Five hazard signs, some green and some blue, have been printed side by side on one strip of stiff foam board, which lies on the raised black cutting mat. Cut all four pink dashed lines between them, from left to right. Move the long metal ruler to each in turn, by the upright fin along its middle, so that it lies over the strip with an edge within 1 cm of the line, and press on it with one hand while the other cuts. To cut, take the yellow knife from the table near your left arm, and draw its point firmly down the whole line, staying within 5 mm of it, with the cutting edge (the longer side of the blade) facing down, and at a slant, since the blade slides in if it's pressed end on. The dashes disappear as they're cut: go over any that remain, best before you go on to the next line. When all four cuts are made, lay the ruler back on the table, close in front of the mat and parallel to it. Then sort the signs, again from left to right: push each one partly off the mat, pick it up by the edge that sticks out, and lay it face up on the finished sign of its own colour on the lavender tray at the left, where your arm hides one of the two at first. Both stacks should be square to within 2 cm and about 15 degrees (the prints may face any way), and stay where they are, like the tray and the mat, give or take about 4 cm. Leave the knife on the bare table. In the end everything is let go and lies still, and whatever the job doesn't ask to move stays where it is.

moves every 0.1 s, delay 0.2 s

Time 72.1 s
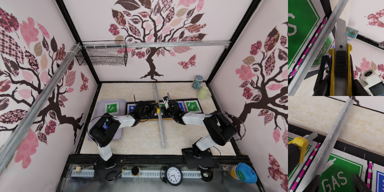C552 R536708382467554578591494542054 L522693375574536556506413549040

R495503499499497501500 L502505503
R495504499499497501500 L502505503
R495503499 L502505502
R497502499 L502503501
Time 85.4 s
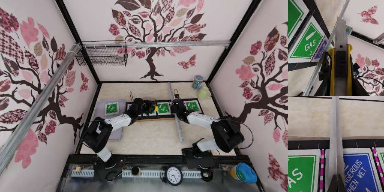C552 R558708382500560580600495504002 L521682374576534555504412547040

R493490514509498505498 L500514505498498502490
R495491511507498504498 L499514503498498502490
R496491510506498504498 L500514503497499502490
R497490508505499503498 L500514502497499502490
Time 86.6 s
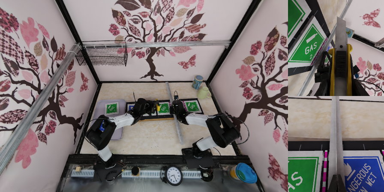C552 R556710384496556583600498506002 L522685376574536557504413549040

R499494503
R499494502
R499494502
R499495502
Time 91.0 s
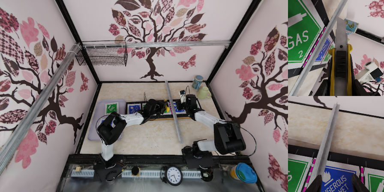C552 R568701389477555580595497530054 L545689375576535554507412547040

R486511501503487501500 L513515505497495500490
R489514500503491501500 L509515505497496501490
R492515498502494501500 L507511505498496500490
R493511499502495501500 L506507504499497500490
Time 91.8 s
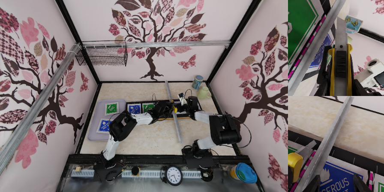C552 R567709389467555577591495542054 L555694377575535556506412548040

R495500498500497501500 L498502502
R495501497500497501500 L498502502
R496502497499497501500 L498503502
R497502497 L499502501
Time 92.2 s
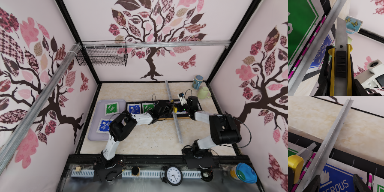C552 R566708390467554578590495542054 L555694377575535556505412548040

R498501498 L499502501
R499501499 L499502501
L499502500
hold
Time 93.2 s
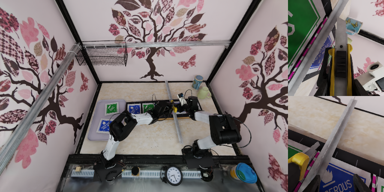C552 R565709389464554576589496545054 L555694377574536557505413549040

R499512501
R500508501501500500500
R501511497498500499500
R502515492495501498500
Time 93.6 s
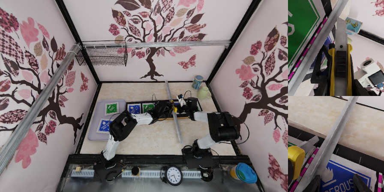C552 R565712389463554576589496545054 L555694377574536557504413549040

R503519489493501498500
R503519489493501498500 L500507499
R503519489493501498500 L499512498
R503519489493501498500 L499515495
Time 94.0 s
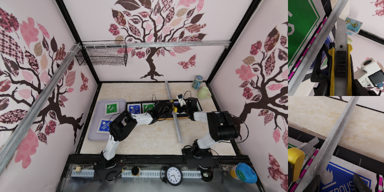C552 R565712389463554576589496546054 L555694377574535557504413549040

R503519489493501498500 L499516492
R504519489493501497500 L500512488499500500490
R503519489492501498500 L501507485499501500490
R503518489493501498500 L500509480498500501490
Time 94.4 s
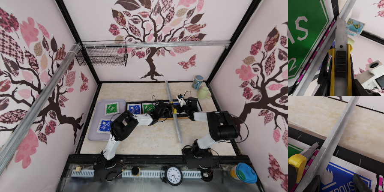C552 R565712389463553576589496546054 L554699376574536557505413549040

R503518489493501498500 L499511477496500502490
R503518489493501498500 L499511471495501503490
R503517489492501498500 L498511466494501504490
R503517489492501498500 L498512461493502504490
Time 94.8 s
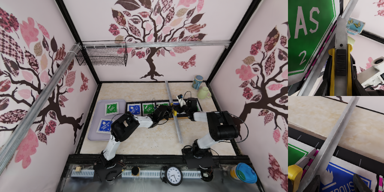C552 R565712389463552577589496546054 L555699373573534559503411546040

R503517489492501498500 L499513459492502504490
R503517489492501498500 L499512461493502504490
R503517489492501498500 L497512465493501504490
R503517489492501498500 L495512466493501504490
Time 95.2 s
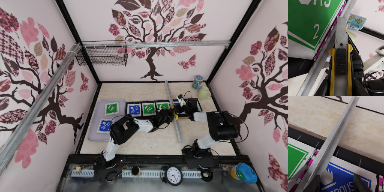C552 R565712389463552577589496546054 L556699363574534558504412547040

R503517489492501498500 L495512466493501505490
R503517489492501498500 L495512466494501505490
R503517489492501498500 L495513466494501505490
R503517490492501498500 L495513466494501505490
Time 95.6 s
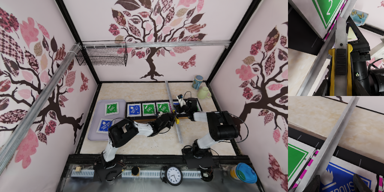C552 R565712389463552577589496546054 L556699355574534558504412547040

R503517489492501498500 L494513467494500505490
R503517490492501498500 L496506471495500503490
R503517490492501498500 L497499474497500500490
R503517490492501498500 L497498478496501501490
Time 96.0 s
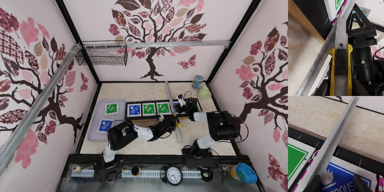C552 R565712389463552577589496546054 L557699346574533558503411546040

R503517489492501498500 L497496480496501501490
R503517490492501498500 L497484488
R503517489492501498500 L497478489
R501498500499500500500 L483465503
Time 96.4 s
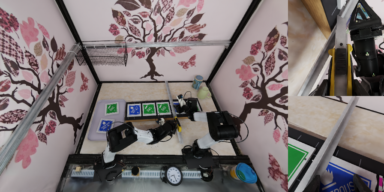C552 R565712389463552577589496546054 L557699342574535557504413548040

R499478510506500502500 L469455518
R500474508505500501500 L457460534
R500470505503500501500 L449474547500500501490
R500467503502500500500 L449493548500502504490
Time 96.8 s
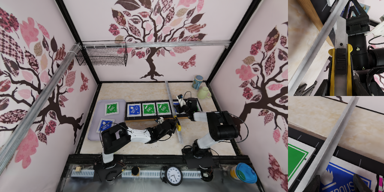C552 R565712389463553576589496546054 L551688346575533557501413549040

R500462504503500500500 L452504543499504505490
R500459509506500500500 L455501540499506504490
R500456512508501501500 L457493540500507502490
R500458515510501501500 L465488533501508500490
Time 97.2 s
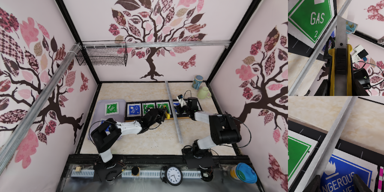C552 R565712385464561571589499546054 L533689365571536561501414550040

R499460517512500502500 L473487524502508500490
R498461519513500502500 L489485509502508499490
R498461520514500502500 L500485499502508499490
R497460521515500503500 L505485495502507499490
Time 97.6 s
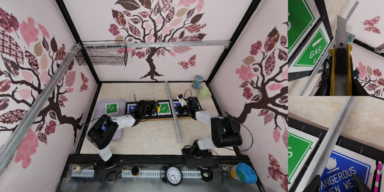C552 R566711383465564568589500545054 L521689377570538560502414551040

R498458523516500503500 L505485496502505499490
R498462521515500502500 L503485498502503499490
R497471516511500502500 L503485499502503499490
R497484509507499502500 L502486499
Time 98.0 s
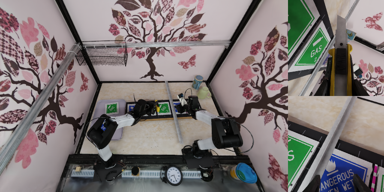C552 R566705387465559573589497545054 L522689376573538557504414551040

R499495503 L501488500
L499492500
L499497501
R500503498 L498501501
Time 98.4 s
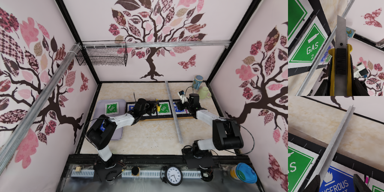C552 R565701389464553577589495546054 L523686375575536556505413549040

R500504498 L498502501
R501504498
R501504498
R501504498
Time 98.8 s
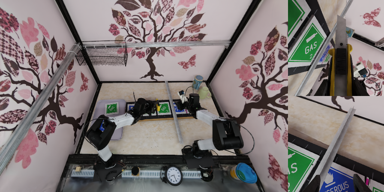C552 R565701389463553577589496546054 L522685376574536556505413549040

R501504498
R501504498
R501504498
R497504497498504500500
R493503497498507500500
R490502496499514500492
R487500496500518501492
R489497497501523501490
R493495499502526501494
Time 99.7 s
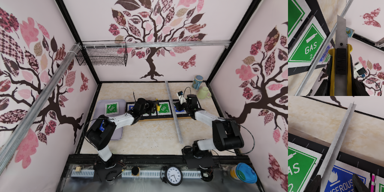C552 R560703387468555577592498540047 L522685376574536556505413549040

R495494500502528501491
R496493500503529501494
R502499502503523501500
R507506505502517500500
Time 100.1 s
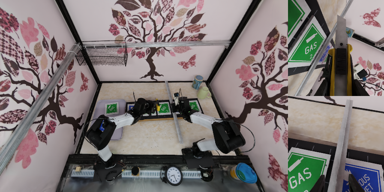C552 R554703384482555581598500522037 L522685376574536556505413549040

R509509506502511499500
R506508506503507499500
R504508504503504499500
R503508504502503499500
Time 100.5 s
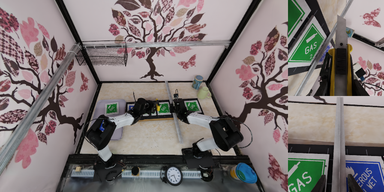C552 R555706385491555583599500510037 L522685376574536556505413549040

R503509503502503499500
R502509503502502499500
R502508503502502498487
R501506503502502498487
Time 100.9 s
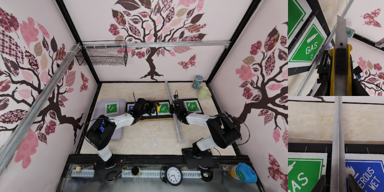C552 R555710385492556583600500510034 L522686376574536556505413549040

R501502504503502498493
R502501503502502498500
R503500502502502498500
R502500502502502498500
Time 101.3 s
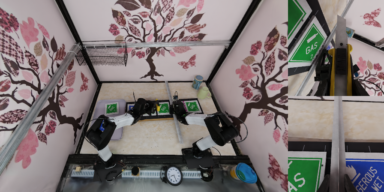C552 R555711385492555583600500509024 L522686376574536556505413549040

R502500501
R502500501501502498500
R503501501
hold
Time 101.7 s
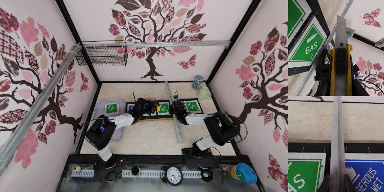C552 R555711386493554584600500508024 L522686376574536556505413549040

hold
hold
hold
hold
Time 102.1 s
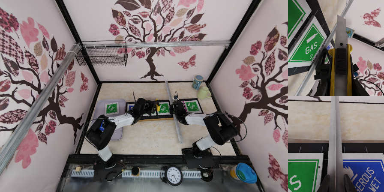C552 R556711386495554584600499507024 L522686376574536556505413549040

R498500500500499500476
R498500500500499500476
R498500500500499500491
hold
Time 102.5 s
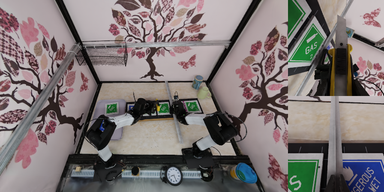C552 R556711386495554584600499507002 L522686376574536556505413549040

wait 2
R499494500
R499488500
R499477500
R499466500
R499457502
